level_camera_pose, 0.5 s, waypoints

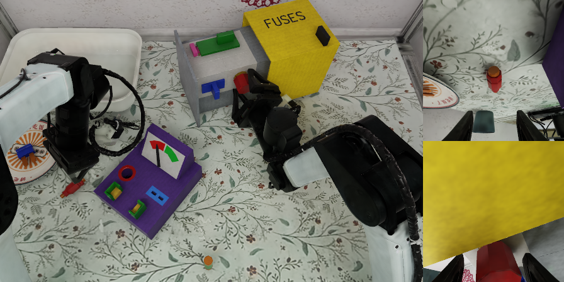R 81 604 488, -32 0 95, -40 90 -14, 63. L -298 634 283, -30 90 -30, 71 0 -71, 46. Camera 708, 0 87 49, 100 0 0
R520651372468500595460590486063 L426658321470590470571500429046

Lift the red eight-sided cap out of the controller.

R520651372468500595460591486064 L427657322470591471571501429047
